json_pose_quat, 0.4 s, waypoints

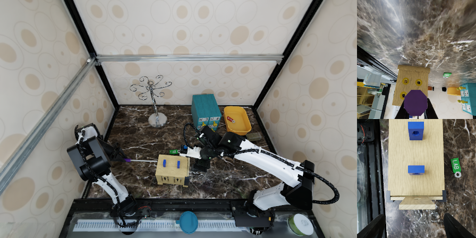R 163 -4 208, 4 49 -87, 100 -9 -1, 73. L 219 365 118, -12 -64 -76, 99 -6 -10, 17. Camera -137 68 883, 65 0 -76, 0 -100 1
{"right": {"position": [0.163, -0.004, 0.208], "rotation": [0.175, -0.717, -0.650, -0.184], "gripper": 0.073}, "left": {"position": [0.219, 0.365, 0.118], "rotation": [0.202, 0.671, 0.655, -0.283], "gripper": 0.017}}

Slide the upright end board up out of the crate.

{"right": {"position": [0.168, 0.009, 0.191], "rotation": [0.170, -0.718, -0.650, -0.181], "gripper": 0.074}, "left": {"position": [0.219, 0.366, 0.118], "gripper": 0.000}}
